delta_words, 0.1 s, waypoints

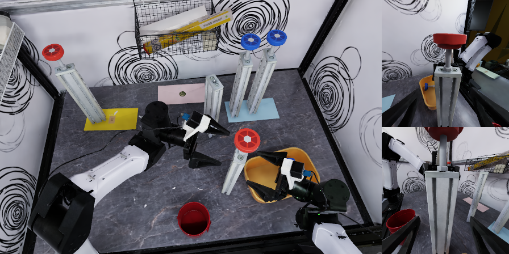R 173 632 227, -91 -5 42, 42 -3 91, 89. L 71 570 265, 95 0 -31, -31 -4 -95, 92. Camera 865, -1 87 50, 100 1 0

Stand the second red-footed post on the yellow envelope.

R right 16 up 1 near 5 tipnear 1 cw 3 open 1 L left 6 down 17 near 1 tipaway 3 ccw 2 tipright 1 open 1
